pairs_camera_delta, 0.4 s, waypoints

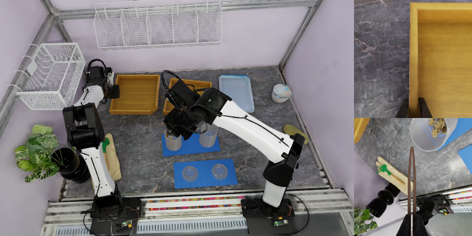R -26 48 721, -47 38 79, 69 72 6, 8. L -329 -135 1061, 4 -8 100, 100 1 -4, 8. Camera 888, -2 -53 -85

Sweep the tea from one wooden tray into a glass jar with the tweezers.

R: position x=+6 y=-5 z=+8 rotation rx=-3.7 ry=+3.4 rz=+6.9 grip=-8 | L: position x=-5 y=+24 z=+36 rotation rx=-3.1 ry=-0.5 rz=+0.1 grip=-8
